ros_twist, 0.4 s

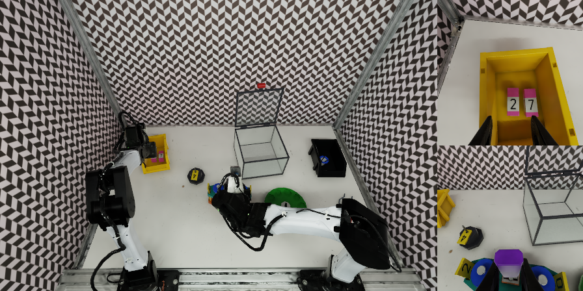R 291 22 179, 93 8 -36, 8 -100 -3, 21. L 500 385 109, 68 9 -72, 13 -99 0, 42. Camera -117 62 886, 63 1 -77, 0 -100 -1

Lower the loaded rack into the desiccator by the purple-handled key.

right_twist: {linear: {x: 0.000, y: -0.005, z: -0.002}, angular: {x: -0.04, y: 0.01, z: 0.71}}
right_gripper: {position: 0.005}
left_twist: {linear: {x: 0.000, y: 0.000, z: 0.000}, angular: {x: 0.00, y: 0.00, z: 0.00}}
left_gripper: {position: 0.042}
